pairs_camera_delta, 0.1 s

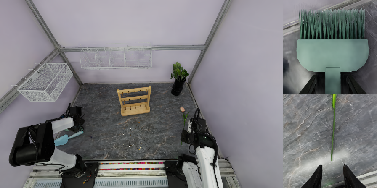R 289 276 665, 11 32 94, 94 26 -20, 40. L -504 247 803, -51 37 77, 37 -72 59, 46. Camera 791, 0 -64 -77

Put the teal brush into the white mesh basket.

R: position x=+0 y=-6 z=-3 rotation rx=+0.6 ry=+0.2 rz=-0.5 grip=+1 | L: position x=+0 y=+0 z=+0 grip=+1
